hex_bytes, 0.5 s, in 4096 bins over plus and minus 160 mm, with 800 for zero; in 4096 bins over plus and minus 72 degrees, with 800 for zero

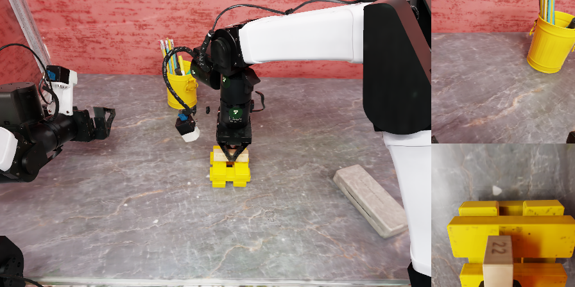R 45 421 424, 1 100 -3, 2 3 100, 14. L -269 378 504, 22 30 93, 97 -11 -20, 90. Camera 495, 2 68 73, 100 -2 0

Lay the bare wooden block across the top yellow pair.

800805807807802800FFF800800800800800800000
